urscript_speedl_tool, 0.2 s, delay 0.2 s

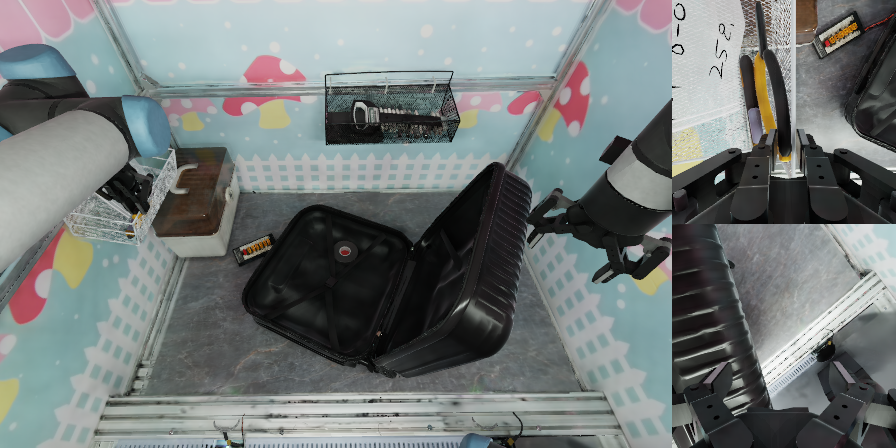R 339 401 254, 0 100 2, 75 1 -66, 85. L -418 484 441, -1 100 0, 100 1 -3, 18. Camera 880, 0 78 63, 100 1 0

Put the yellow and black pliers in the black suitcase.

speedl(in_tool([0.000, 0.000, 0.000, 0.00, 0.00, 0.00]), a=5) # right
rq_move(0) # right
speedl(in_tool([0.000, 0.005, -0.020, 0.00, 0.00, 0.00]), a=5) # left
rq_move(202) # left
